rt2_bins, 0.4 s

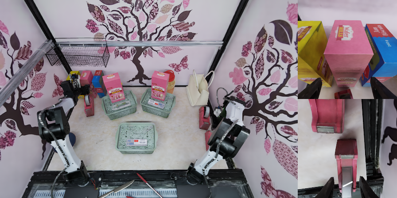R 250 -487 128, -7 1 -100, -19 -98 0, 41. L 587 425 184, 93 0 -38, 0 -100 0, 79. Camera -128 -59 891, 64 -1 -77, -1 -100 0

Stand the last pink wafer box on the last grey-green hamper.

0 128 128 128 128 128 128 138 155 127 115 126 129 129 38
